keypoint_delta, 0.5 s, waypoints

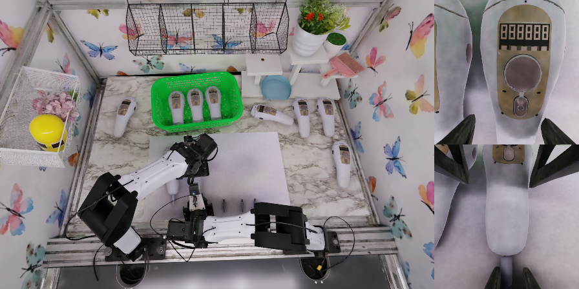R -56 874 205, -8 59 80, 99 -5 13, 20. L -81 834 299, -6 97 22, 99 3 14, 69. Camera 894, 1 90 44, 100 -2 0

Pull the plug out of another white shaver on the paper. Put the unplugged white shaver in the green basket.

R497502502492496502501499502 L506528507495497502509501503
